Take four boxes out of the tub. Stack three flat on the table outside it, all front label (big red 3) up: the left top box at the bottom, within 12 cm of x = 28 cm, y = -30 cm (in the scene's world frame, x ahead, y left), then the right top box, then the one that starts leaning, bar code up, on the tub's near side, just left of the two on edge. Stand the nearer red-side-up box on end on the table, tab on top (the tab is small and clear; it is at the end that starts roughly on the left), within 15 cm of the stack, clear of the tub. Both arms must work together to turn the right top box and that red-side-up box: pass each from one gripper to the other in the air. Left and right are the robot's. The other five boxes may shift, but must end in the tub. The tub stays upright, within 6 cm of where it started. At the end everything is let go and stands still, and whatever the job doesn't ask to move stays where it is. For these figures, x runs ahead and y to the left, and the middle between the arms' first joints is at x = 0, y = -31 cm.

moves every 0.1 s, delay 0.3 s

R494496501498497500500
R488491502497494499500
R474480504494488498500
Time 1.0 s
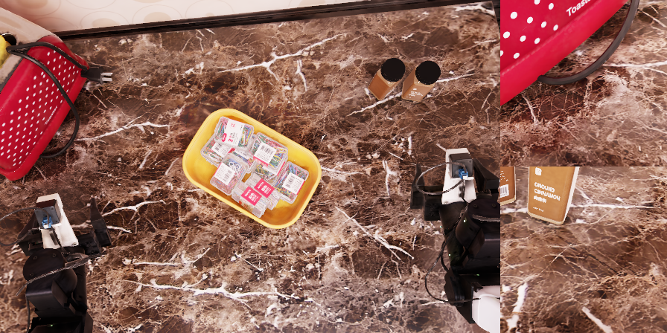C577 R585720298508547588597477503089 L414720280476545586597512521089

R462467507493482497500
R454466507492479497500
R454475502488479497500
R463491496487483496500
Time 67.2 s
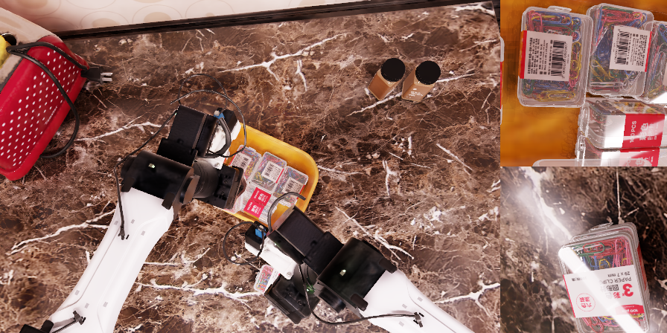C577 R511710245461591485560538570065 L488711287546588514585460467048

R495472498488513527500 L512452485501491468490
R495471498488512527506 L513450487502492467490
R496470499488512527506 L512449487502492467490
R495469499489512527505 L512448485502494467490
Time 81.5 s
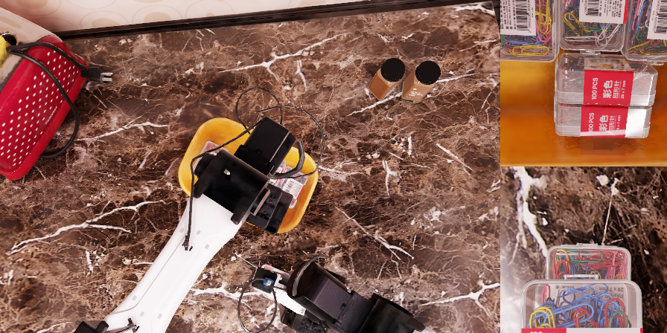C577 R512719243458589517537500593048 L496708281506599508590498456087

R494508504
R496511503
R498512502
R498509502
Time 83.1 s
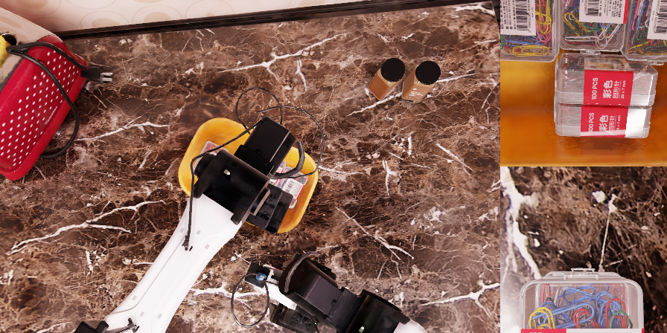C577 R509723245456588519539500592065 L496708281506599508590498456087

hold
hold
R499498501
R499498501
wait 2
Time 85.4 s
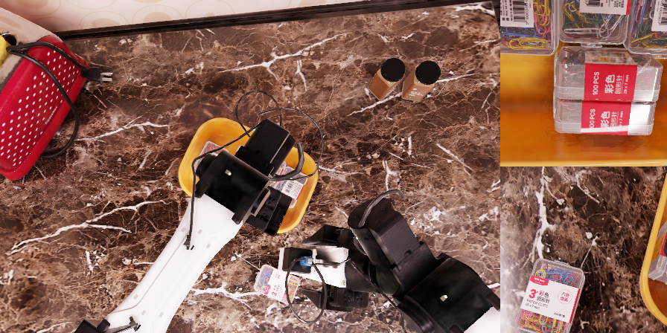C577 R518691253436577503506501600065 L495711279505600505590498456087

R504484486497480509500 L502489501503499498500
R504484490497482509500 L502490500503499498500
R504486490497485508500 L502491499503499498500
R502490487496488507500 L502491500503499498500
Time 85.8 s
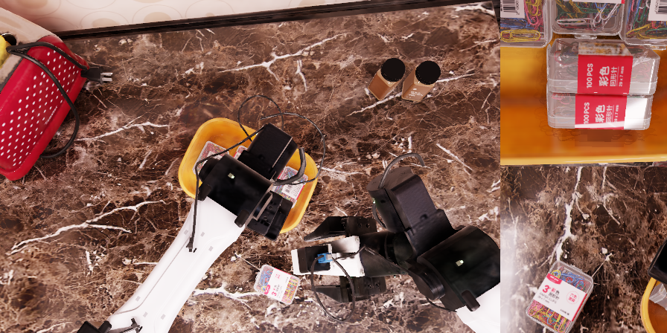C577 R520685254432572489486501599065 L495711278505600505589498455087

R502491488496490506495 L502490501503499498500
R502490491496490507495 L502490502503499498500
R503489493497490507500 L502491501503499498500
R503488494497490507500 L502491501503499498500
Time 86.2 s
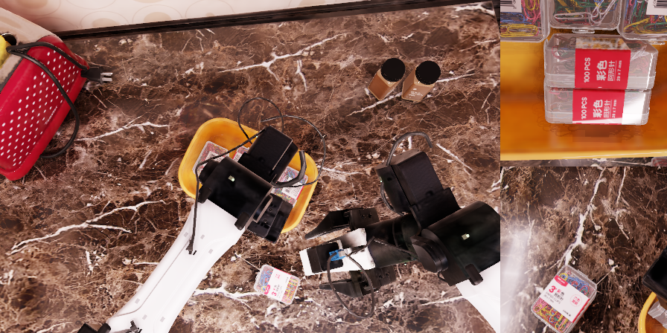C577 R521682254430569481474500597062 L495711277505600505589498455087

R503490491496491506500 L502492500503499498500
R502493490495493505500 L502494501
R501496489495496504500 L501495501
R500496490495497504500 L501495502
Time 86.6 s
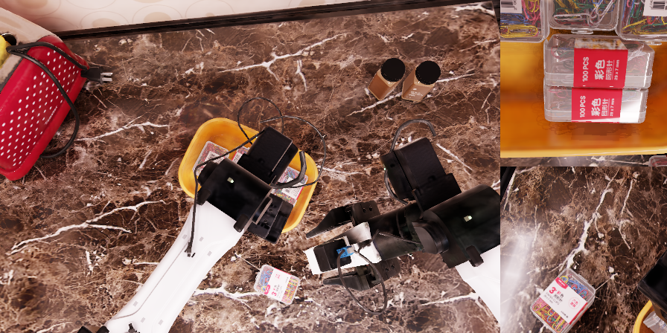C577 R521680256429566477467498594061 L496710277505600506589498455087

R500496491496498503500 L501495502
R500496492496499503500 L501495502
R500497494496500502500 L500497501
R500498496497500502500
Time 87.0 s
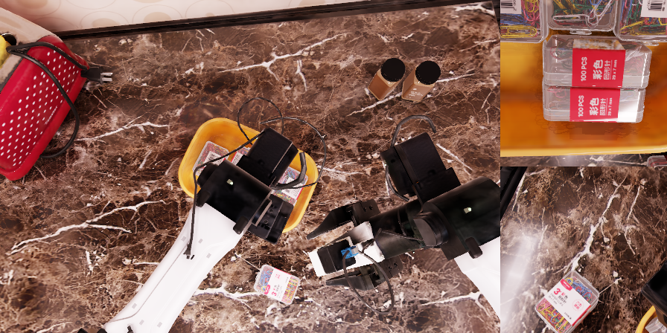C577 R521680254429565474464498593061 L496709277506600507590498456087

R500500497
R500501498
R501502499
R501502499
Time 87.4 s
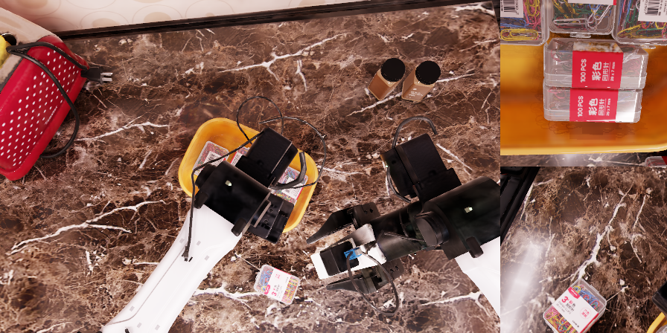C577 R521679253427563472464500593061 L496708277507599508590497456087

hold
hold
hold
hold
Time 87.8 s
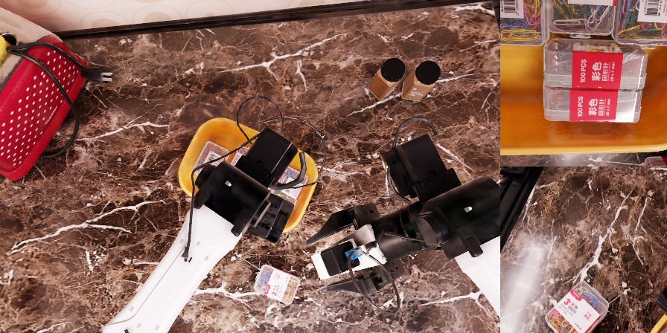C577 R521679253427562471464501593061 L496708277507599508590497456087

hold
L501506502498500501500
L502512503497499502500
L504523505494499503500
L506535507491498504500
L506545505489498506500
L503545501489498506500
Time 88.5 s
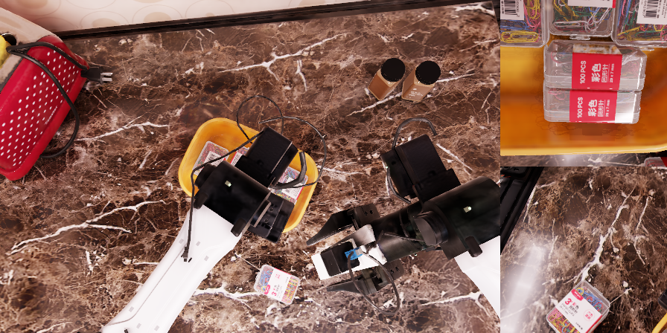C577 R521679253427562471464501593061 L497709279507599508590497456087

L501533499491499504500
L501525499494499502500
L501522499496499502500
L501522499496499502500
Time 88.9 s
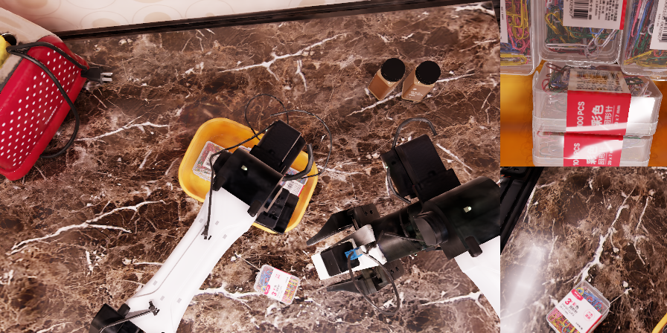C577 R521679253427562471464501593061 L498719280502600501591498458087

L500525498495500502500
L500528497495500502500
L500530497495500502500
L499527497495500502500
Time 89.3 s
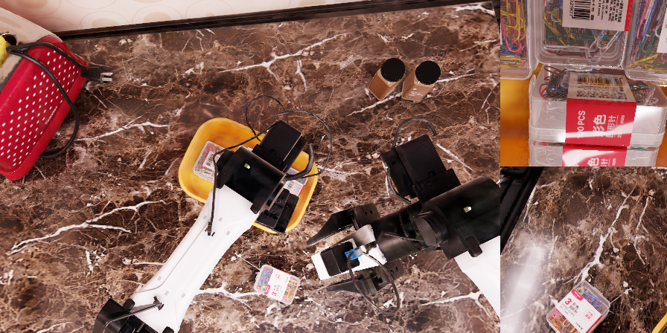C577 R521679253427562471464501593061 L498720281502600502591498458087

L500526498496500502500
L500526498496500502500
L500527497495500502500
L500524497495500502500
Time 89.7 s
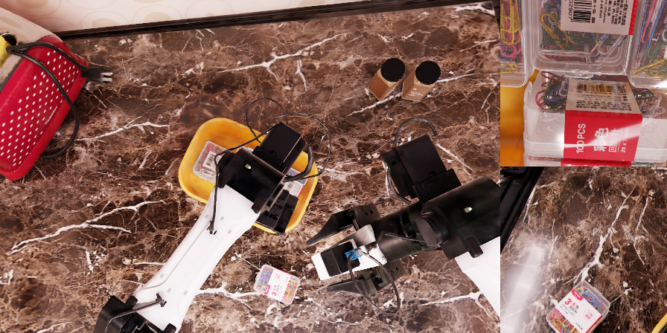C577 R521679253427562471464501593061 L498722281502600501591499458087

L500522496495500502500
L499521496495500502500
L499520496495500502500
L499520496495500502500
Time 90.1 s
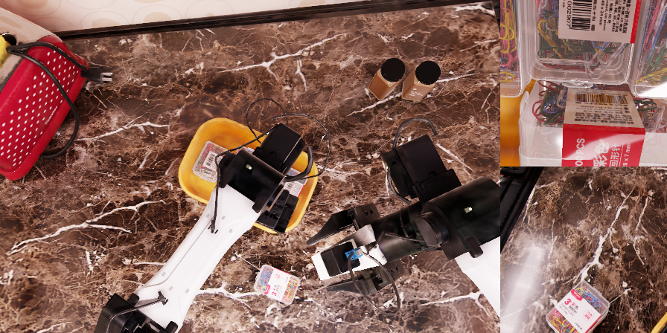C577 R521679253427562471464500593061 L499724281502600501591498458087

L499519496495500502500
L499517496496500502470
L499510497497500501470
L500503498499500500484
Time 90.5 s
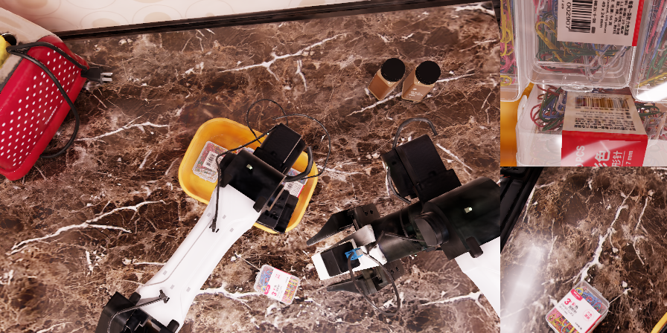C577 R521679253427562471464500593061 L499726281502600500591499458087

L500502499499500500490
L500502499499500500490
L500502499499500500490
hold
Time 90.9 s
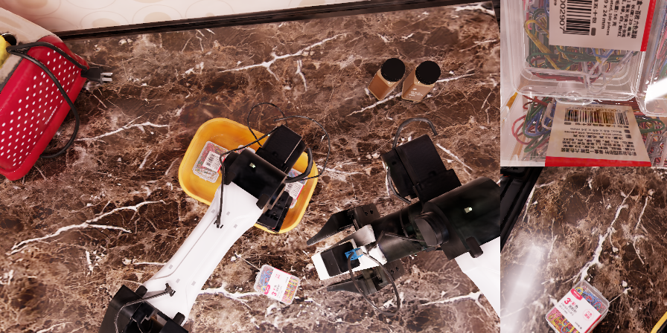C577 R521679253427562471464500593061 L498728280501600498591499458068

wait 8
L500494499501500499490
L500487500
L500473501504500497490
L501458501506500496490
L501457502506500496490
L500444505512503495490
L499433510518506494490
L497433515524512494490
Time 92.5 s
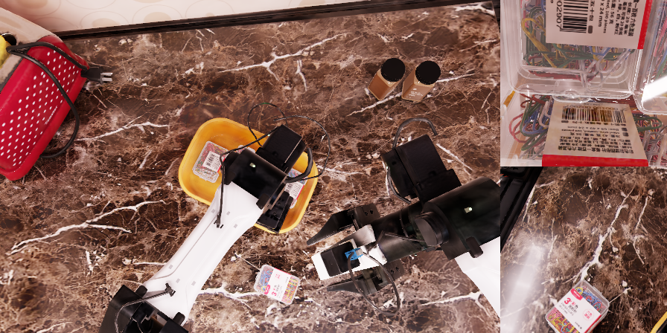C577 R521679253427562471464500593061 L499728279501600497591497458068

L495438518528516495490
R500500500 L494449520530519497490
R501501501 L495456523531520498490
R502501501 L497456526533520497490
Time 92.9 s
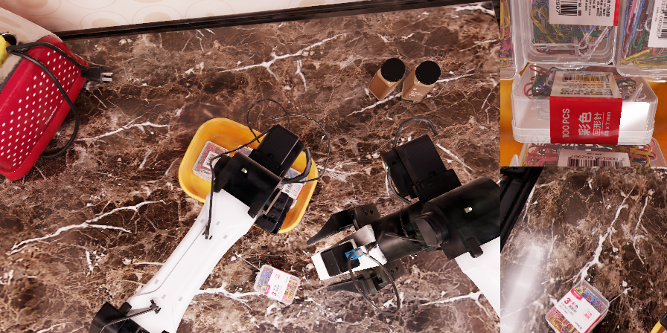C577 R521679253427562471464500593061 L497717279506600507586498449068

R502502501 L499453527534520497490
R502502501 L500449527536520496490
R502503501 L501447528536520496490
R503504502 L500447526536520496490
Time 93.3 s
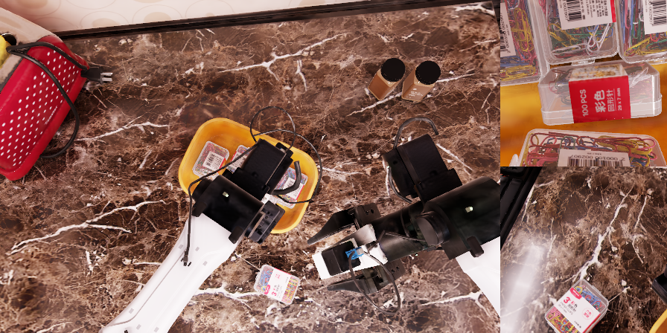C577 R522679253427562472464500593061 L495715280509598520576506436068

R504505503 L501447526537520496490
R504506503 L502447523537520496490
R504507504 L501446523537519495490
R502508505 L501444522538519494490
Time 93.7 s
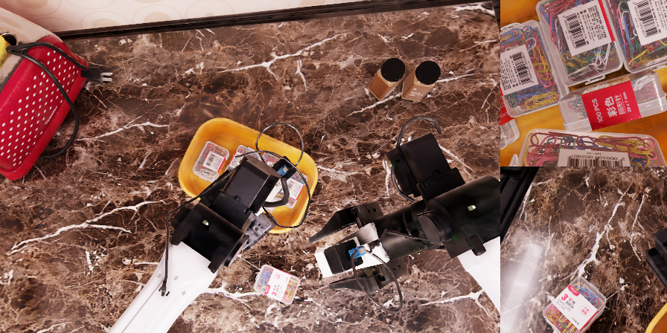C577 R523679254427562473465499594061 L494711281518591538559521422068

R501510506497499499500 L501443521538518494490
R497510508497499499500 L503442518538519493490
R494507510 L505441517537519493490
R490504510 L505440514537520493490
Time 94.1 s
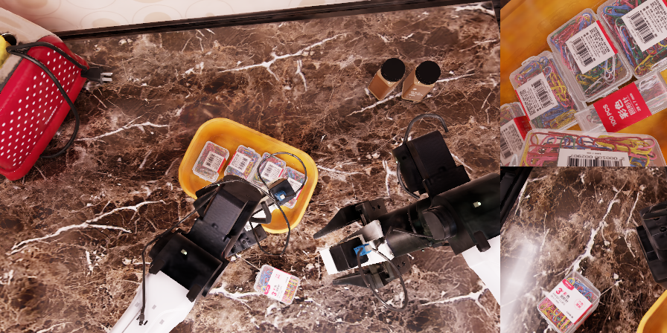C577 R524680256427562474465498594061 L493710282526582550546535418068

R487500511 L505440512538520492490
R485499510 L505440508538520492490
R483499509 L506440505538520492490
R482499507 L507439503538520492490
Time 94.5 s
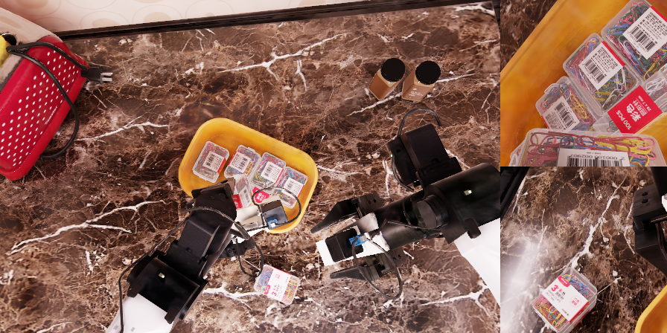C577 R523681258427562473465499594061 L492707281541569560528553420068

R483499507 L507439501539520492490
R483499506 L506440498539520492490
R484500506 L506440495539520492490
R485500505 L506440492539521492490
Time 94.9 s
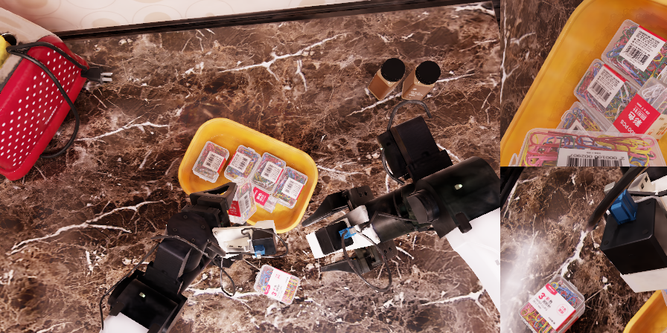C577 R519680260427562473464499593061 L492705278553558562516565426068

R486501505 L507440489539521492490
R487501505 L506441486540521492490
R488501504 L506443483540521492490
R489501504 L505445480540520492490
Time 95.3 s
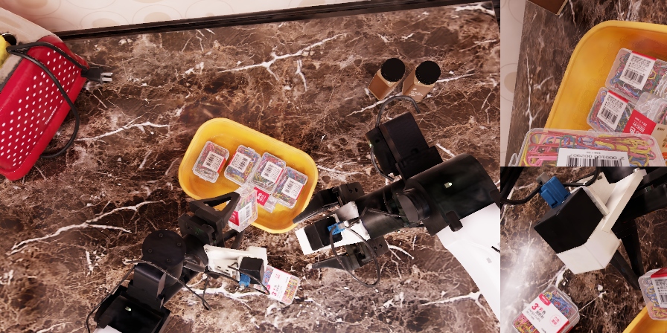C577 R516679261427562473465500594061 L493703273569542559503580440068

R489502503 L505445477540520492490
R491502503 L505447484534515493490
R491503503 L504449485532513493490
R492503503 L502452486530512493490
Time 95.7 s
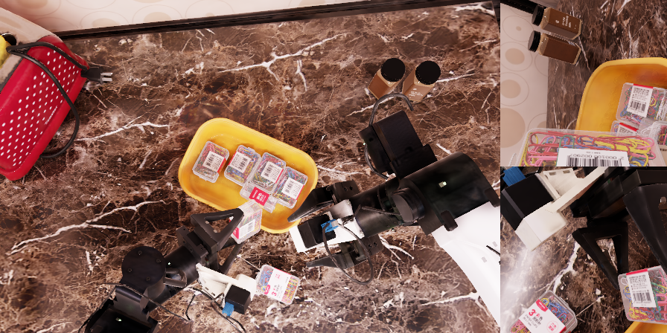C577 R514679261427562473465500594061 L494701266581527551496590457068

R491503503 L500459484528511494490
R492502503 L500462488525508495490
R492502503 L500465490523507495490
R492502503 L499467491521506495490
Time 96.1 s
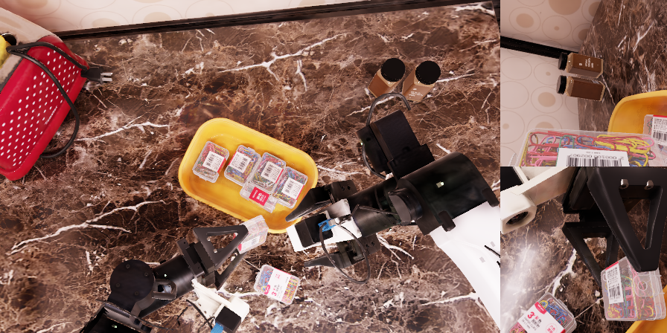C577 R514679261427562473465500594061 L495697262587518545495595471068

R492503503 L498471491520506496490
R492503503 L498473491519505496490
R492503503 L498474491519505496490
R492503503 L498474493517503496490
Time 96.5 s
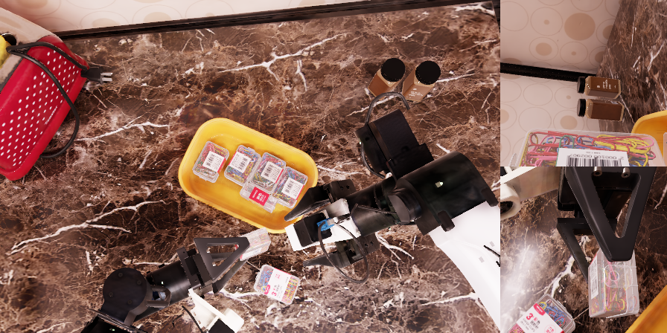C577 R513678262427562473465500594061 L496695259591512539495598481068

R492503502 L497474496516502496490
R494503502 L497474499514500496490
R497502501 L497476500512499497490
L496478501511498497490
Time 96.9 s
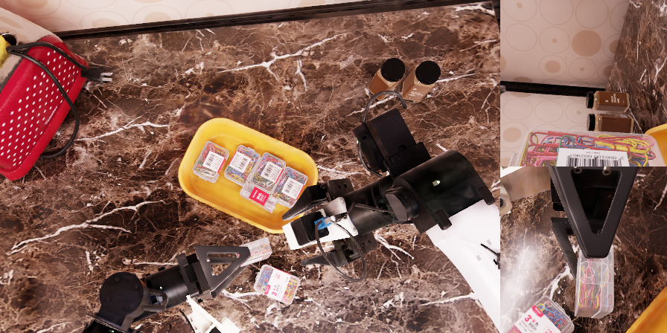C577 R512679262427562472464500593061 L496694256593509535495599487068

L496478501511498497490
L496479501510498497490
L497481501508499497490
L498487501505499498490
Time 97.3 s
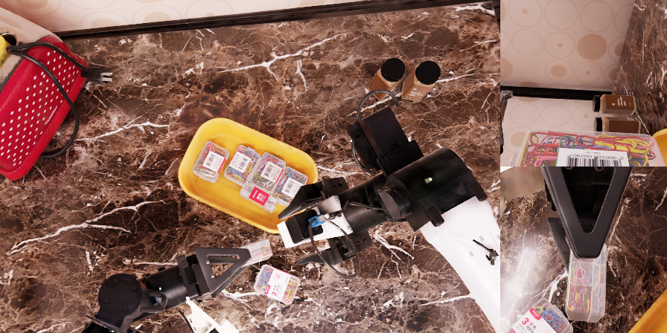C577 R511679262427562472464501593060 L496692256594506535496600492068

L499495501
hold
hold
hold
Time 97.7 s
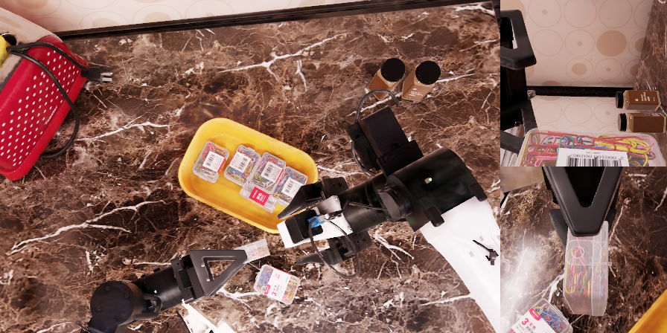C577 R511679262427562472464501593060 L495688256593502536499600498068

hold
R495503498
R491507497
R485512495
R483517493
R488514495
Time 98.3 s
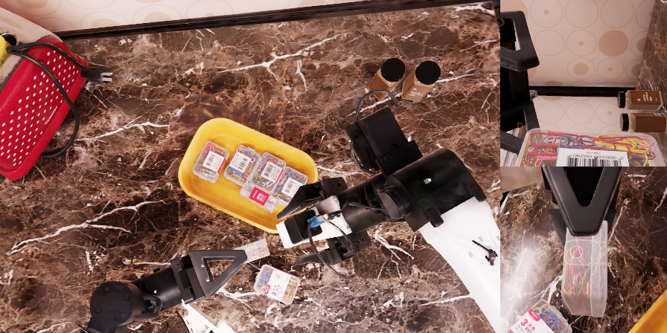C577 R509680262427562472464500593060 L495688256593502536499600498068

R489512497
R490510499
R492509498
R492507497
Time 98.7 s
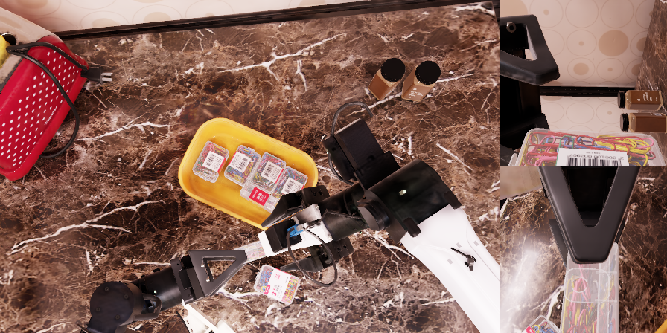C577 R505684260428563471463501593060 L495688256593502536499600498068

R494507498
R494507497
R497506498
R497505498
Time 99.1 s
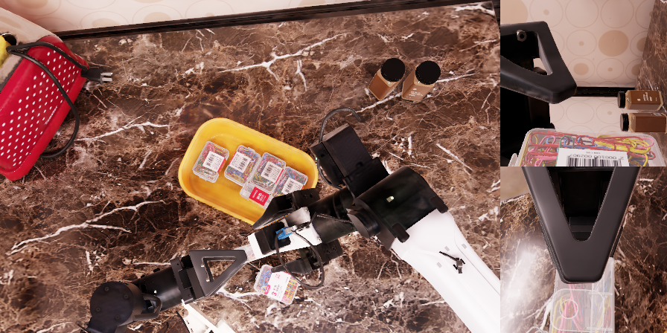C577 R502686259428563471464501593060 L495688256593502536499600498068

R496506498
R495507496
R496507496
R498505498
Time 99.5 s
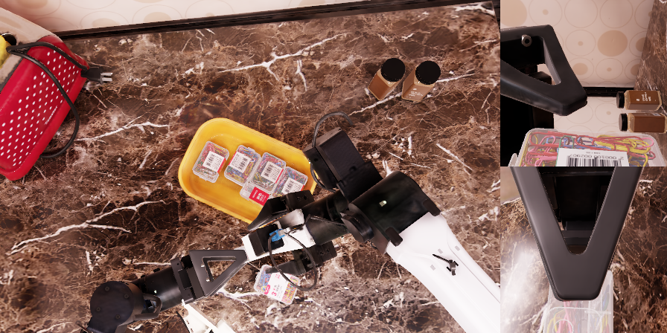C577 R500688259427563471464501593060 L495689256593502536498600498068

R500504499
R501503499
R502503499
R502503498
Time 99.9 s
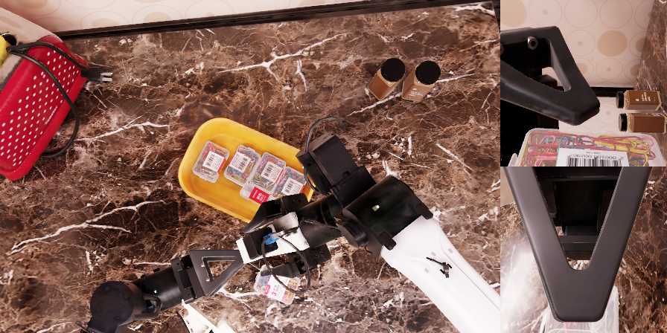C577 R499688258427563472464500593060 L495689256593502536498600498068

R502503498
R502502498500501499460
R501499499500501500460
R501498500501501500472
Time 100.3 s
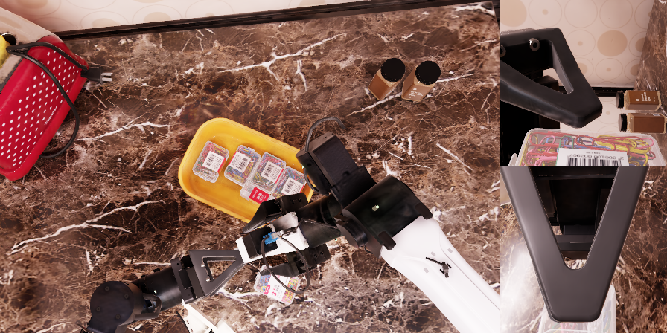C577 R499690258428563471464501593051 L495689256593502536498600498068

R501496498500500501488
R501496498500500501489
R501496498500500500489
R501496498
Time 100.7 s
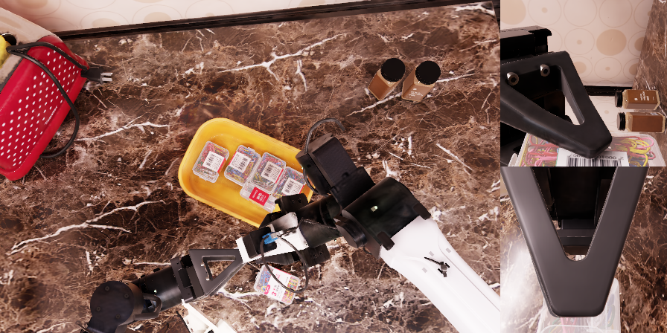C577 R499690259428563472465501594025 L495689256593502536499600497068

R501497498
R501497498
R501498498
R501498498
R501498499
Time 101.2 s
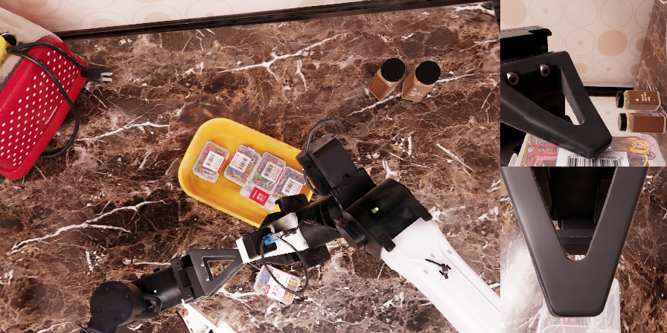C577 R499690258428564473465500594025 L495688256593502536499600497068

R500498499
R500498499
R500498499
R500498499
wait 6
L501501499500500501516
L500501500500500501516
L500500500499500500512
R498501505 L501498499
R497502506 L500498500
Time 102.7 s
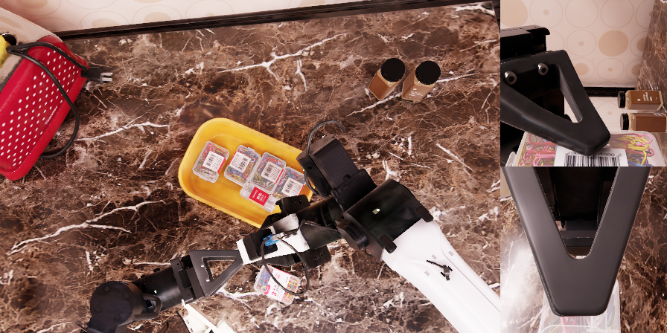C577 R500689257428563471465503594025 L495689256593503536497600499082

R497502506 L500498500
R503503503502502501490 L495498497
R509503500502503501490 L489498495
R523505492501506500490 L478499491
R534504486500508500490 L470503486
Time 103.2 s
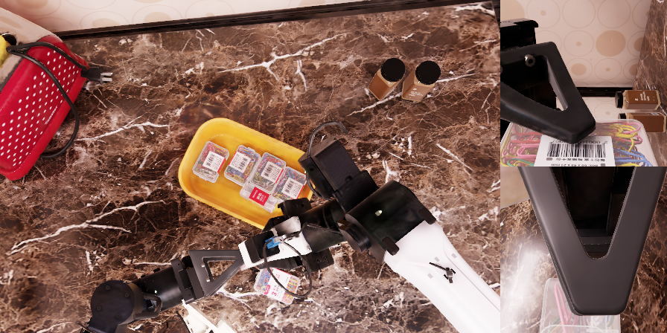C577 R500689257428563471465502594025 L495689256593503536498600498082

R534503488501508500490 L473505484498502500500
R534505488501509499490 L480505483498504500500
R534509487500509499490 L486506484497505500500
R539514484499510498490 L487507486497504500500
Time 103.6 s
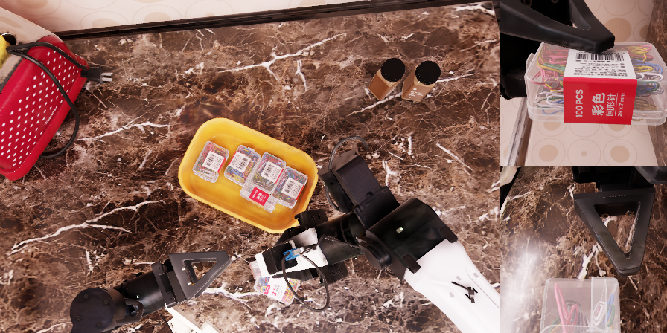C577 R508689252426563476470501595025 L486687255592501540499600500082

R528511491500507498490 L492506488497504500500
R526516492500507498490 L496506491497504500500
R527525491500506498490 L500506493497503500500
R531531487499507497490 L500506494497502500500
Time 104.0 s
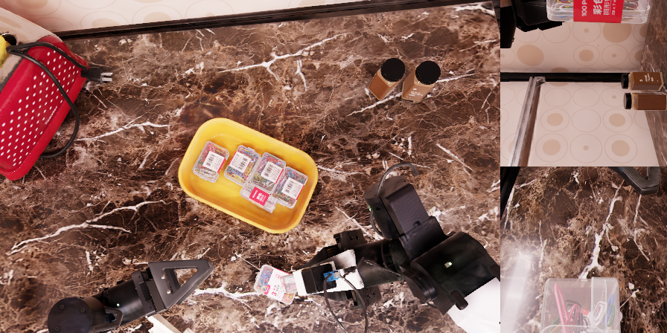C577 R519690246424562483478500598025 L481687253592501539499600501082

R527534489500506498490 L500507495497502500500
R521538493502504499490 L500507495497502501500
R516537496501503499490 L499505496
R511540499 L499503498
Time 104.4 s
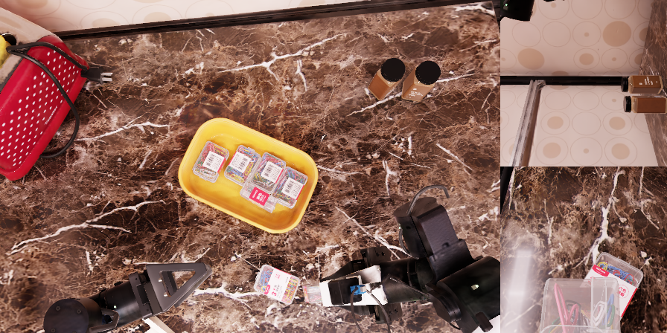C577 R528698241423563488486502599025 L481687251593501537499600500082

R506541501503500500490 L499502499
R504536502503500500490
R503537503
R502535505
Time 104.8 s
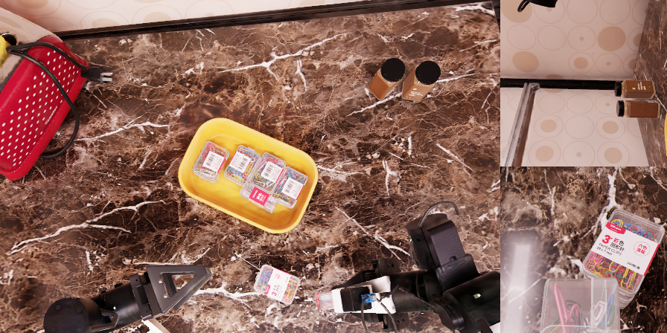C577 R532708240424564489488503599025 L481688251593502536499600497082

R502536503
R502528503
R501522503
R501520503
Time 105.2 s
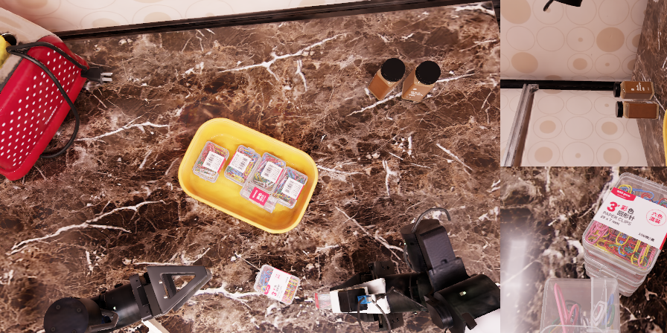C577 R532718239424564489488503599025 L481688251593502536498600498082

R503521501
R503521499
R503517499
R503516498
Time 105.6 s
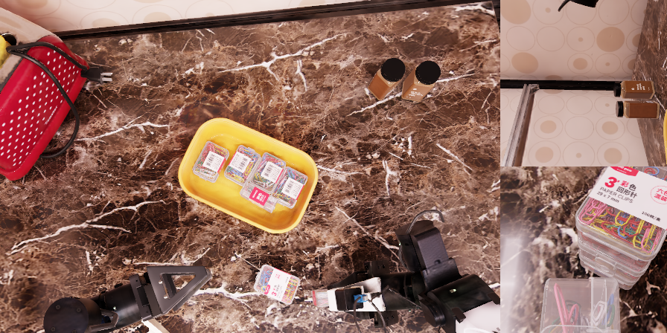C577 R532723240423563491488501599025 L481688251593502536498600498082

R503516498
R503517497
R504517497
R504514497
